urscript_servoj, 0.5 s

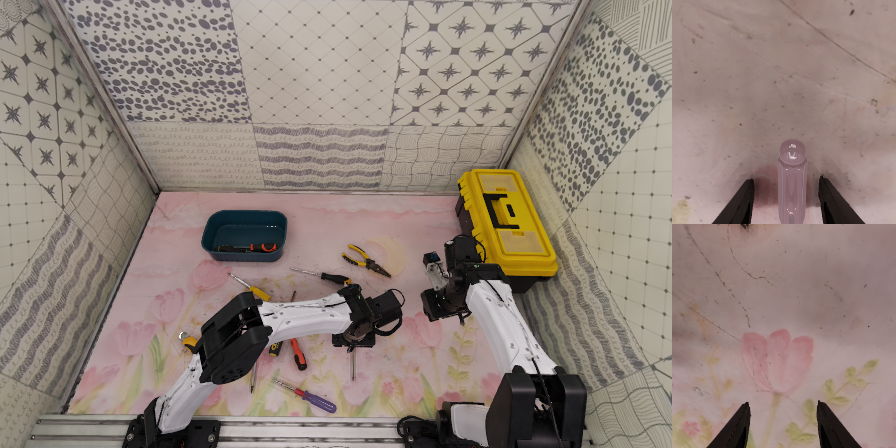R joints 0 75 57 -59 -3 -16, 257 -295 113, 22 6 -97, 26 -97 0, 50. L joints -65 130 102 -56 -13 -63, 224 -93 14, 22 1 -97, -2 -100 -1, 48. Camera -119 -42 902, 63 -1 -78, 0 -100 1
servoj([-0.0059, 1.3099, 0.9910, -1.0215, -0.0581, -0.2744]) # right
rq_move(117) # right
servoj([-1.1354, 2.2722, 1.7738, -0.9795, -0.2323, -1.1060]) # left
rq_move(123) # left

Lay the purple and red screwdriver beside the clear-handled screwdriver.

servoj([-1.1357, 2.2467, 1.8612, -1.1154, -0.2330, -1.1085]) # left
